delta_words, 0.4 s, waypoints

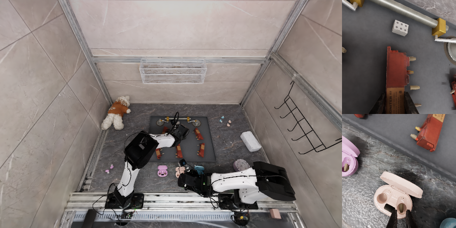R 86 858 251, -30 79 54, 86 -2 50, 12. L 64 867 537, 14 73 66, 93 -32 16, 23. Camera 902, 1 77 64, 100 -1 0

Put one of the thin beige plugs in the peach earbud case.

R right 40 up 42 away 52 tipaway 2 ccw 13 tipleft 3 close 1 L close 5
